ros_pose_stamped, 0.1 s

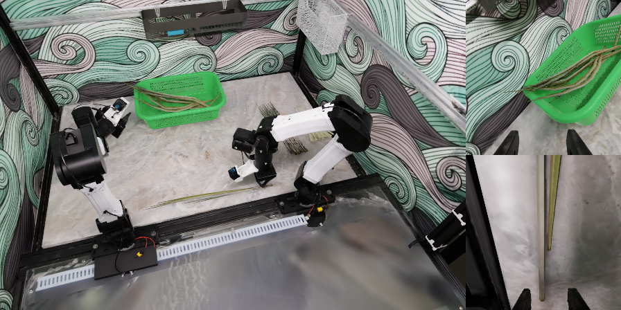R 99 -172 39, 1 -1 -100, 100 0 1, 32. L 412 253 191, 83 -53 -16, -52 -65 -55, 41. Camera -509 94 929, 63 -17 -75, -26 -97 0
right_pose: {position: {x: 0.0992, y: -0.1722, z: 0.0387}, orientation: {x: 0.707, y: 0.707, z: 0.000, w: 0.008}}
right_gripper: {position: 0.0320}
left_pose: {position: {x: 0.4115, y: 0.2533, z: 0.1909}, orientation: {x: -0.637, y: 0.416, z: -0.649, w: 0.008}}
left_gripper: {position: 0.0411}

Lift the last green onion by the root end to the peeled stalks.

right_pose: {position: {x: 0.0964, y: -0.1760, z: 0.0247}, orientation: {x: 0.711, y: 0.703, z: -0.009, w: 0.011}}
right_gripper: {position: 0.0323}
left_pose: {position: {x: 0.4115, y: 0.2532, z: 0.1910}, orientation: {x: -0.637, y: 0.416, z: -0.649, w: 0.008}}
left_gripper: {position: 0.0421}
